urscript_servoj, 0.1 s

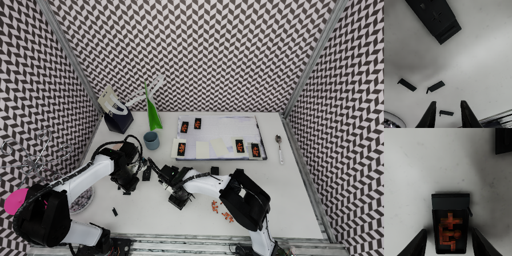R joints 58 113 75 -44 0 -1, 201 22 14, 6 10 -99, 86 -51 0, 53. L joints -16 83 54 -61 -1 16, 223 244 69, -1 1 -100, -53 -85 0, 32. Camera -102 -61 881, 64 5 -77, 6 -100 -2
servoj([1.0192, 1.9697, 1.3019, -0.7695, 0.0070, -0.0235]) # right
rq_move(110) # right
servoj([-0.2763, 1.4408, 0.9428, -1.0663, -0.0112, 0.2828]) # left
rq_move(168) # left

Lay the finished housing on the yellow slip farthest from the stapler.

rq_move(127) # right
